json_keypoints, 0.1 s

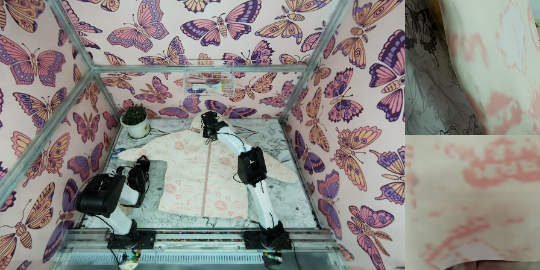R 544 -66 100, 58 1 -81, -8 -99 -7, 10. L 358 324 67, 92 22 -31, 38 -35 86, 92. Camera -106 -17 909, 62 1 -79, 0 -100 0
{"right": {"points": [474.8, -67.6, 197.4, 545.6, -51.0, 100.8, 543.3, -81.1, 98.6]}, "left": {"points": [246.8, 298.2, 104.9, 378.7, 304.6, 115.2, 336.6, 344.2, 19.0]}}

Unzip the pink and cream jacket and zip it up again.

{"right": {"points": [471.5, -67.3, 199.7, 541.2, -55.9, 102.2, 539.6, -75.8, 100.8]}, "left": {"points": [271.6, 304.6, 109.9, 402.6, 308.4, 117.2, 363.2, 348.3, 26.7]}}
